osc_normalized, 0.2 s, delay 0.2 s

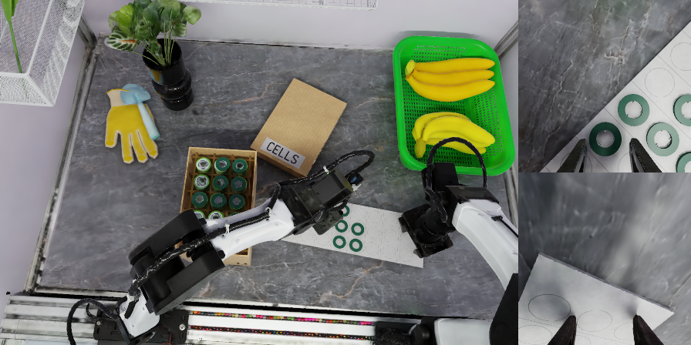R 217 -298 18, -10 0 -100, -91 -41 9, 50. L 282 -98 32, 30 -41 -86, -80 -60 1, 38. Camera 43 53 901, 34 2 -94, 6 -100 0

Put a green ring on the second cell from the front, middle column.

[0.000, 0.000, 0.000, 0.000, 0.000, 0.000, -0.09, 0.000, 0.005, -0.019, 0.003, 0.002, 0.000, 0.16]
